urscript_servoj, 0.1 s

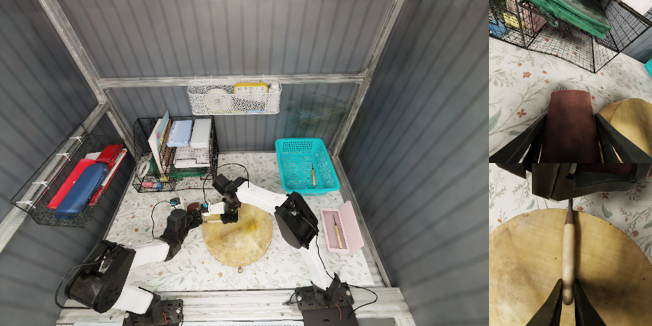R joints 42 124 100 -55 -15 -44, 304 41 61, -6 32 -95, 100 -2 -8, 14. L joints -23 88 24 31 -13 -30, 357 191 57, 84 -11 -54, 8 -94 33, 66. Camera -100 -36 899, 65 -3 -76, -8 -100 -3
servoj([0.7385, 2.1616, 1.7427, -0.9599, -0.2601, -0.7627]) # right
rq_move(216) # right
servoj([-0.4018, 1.5367, 0.4208, 0.5403, -0.2335, -0.5243]) # left
rq_move(67) # left

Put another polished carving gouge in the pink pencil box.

servoj([0.7402, 2.1982, 1.7094, -0.9629, -0.2250, -0.7701]) # right
rq_move(255) # right
servoj([-0.4534, 1.3642, 0.2781, 0.4307, -0.2056, -0.5134]) # left
rq_move(113) # left
